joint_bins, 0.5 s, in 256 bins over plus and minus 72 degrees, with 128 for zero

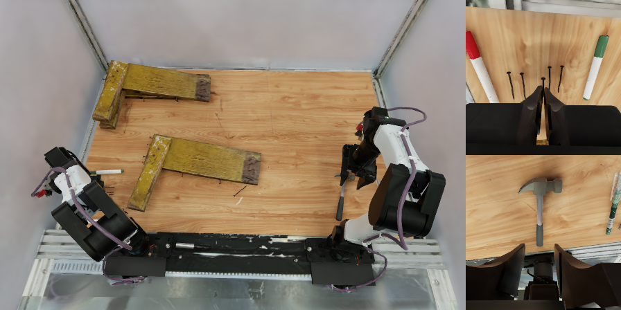R joints -13 84 57 -64 0 1, 197 -348 84, -2 1 -100, -25 -97 0, 45. L joints 47 70 34 -35 -6 -47, 157 460 34, 15 31 -94, 98 5 17, 2. Camera -179 6 934, 48 2 -88, 3 -100 -1

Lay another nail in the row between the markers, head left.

128 128 128 128 128 128 134 128 128 128 128 128 128 0
